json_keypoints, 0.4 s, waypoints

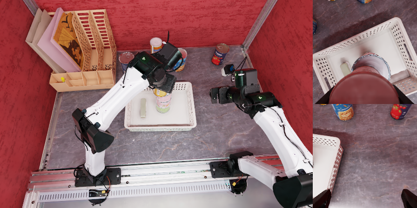R 302 -262 193, 64 8 -77, 13 -99 1, 91. L 327 2 242, 40 -14 -91, -43 -90 -5, 67. Camera -81 43 853, 46 -2 -89, -6 -100 -1
{"right": {"points": [225.6, -271.2, 285.5, 294.8, -206.9, 193.0, 309.3, -316.9, 193.9]}, "left": {"points": [279.0, 19.4, 351.1, 308.4, -37.0, 240.4, 345.7, 41.6, 244.5]}}

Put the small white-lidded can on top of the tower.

{"right": {"points": [224.0, -272.3, 282.1, 292.2, -207.9, 188.8, 306.4, -318.3, 189.4]}, "left": {"points": [272.1, 23.3, 366.9, 310.8, -30.4, 262.4, 338.4, 23.3, 262.4]}}
